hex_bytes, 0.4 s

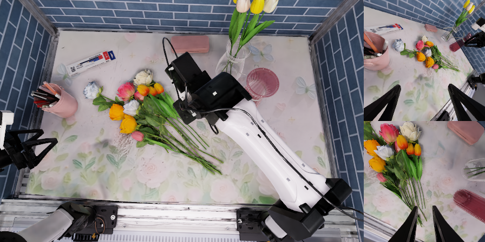R 28 550 197, -11 95 28, 83 -7 56, 28. L -386 552 102, 61 54 57, 79 -49 -37, 92. Camera 747, 1 96 26, 100 -1 0

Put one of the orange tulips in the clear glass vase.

7D87BE81687176D7B3B17800800800800800800000
